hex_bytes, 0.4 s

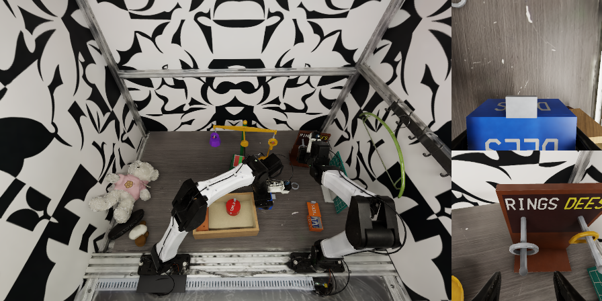R 391 727 575, 16 53 83, 98 -1 -18, 51. L 167 766 351, 31 95 -5, -1 -5 -100, 80. Camera 903, 0 78 62, 100 0 0

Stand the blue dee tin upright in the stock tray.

6F781B6B48506E16027B65888C06A88087F17D838D
